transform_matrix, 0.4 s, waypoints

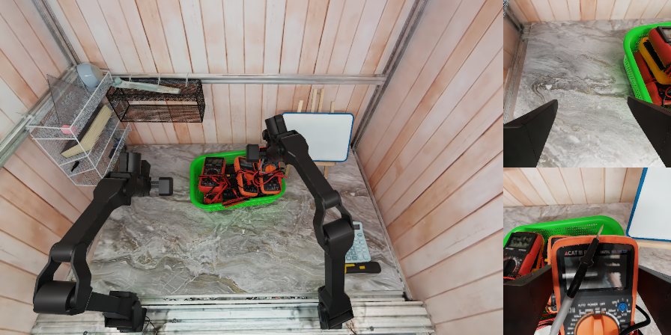R 487 -126 220, 55 21 -81, 11 -98 -18, 76. L 388 287 184, 60 1 -80, 0 -100 -1, 85. Camera -116 -59 907, 63 -1 -78, -1 -100 0
right matrix: 0.828 0.109 0.550 0.487 -0.011 -0.978 0.209 -0.126 0.561 -0.179 -0.808 0.220; gripper: 0.076
left matrix: 0.796 -0.001 0.605 0.388 -0.009 -1.000 0.010 0.287 0.605 -0.013 -0.796 0.184; gripper: 0.085

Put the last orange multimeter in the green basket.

right matrix: 0.821 0.111 0.560 0.505 -0.022 -0.974 0.224 -0.126 0.570 -0.196 -0.798 0.224; gripper: 0.036
left matrix: 0.795 -0.003 0.606 0.389 -0.011 -1.000 0.010 0.287 0.606 -0.014 -0.795 0.184; gripper: 0.086
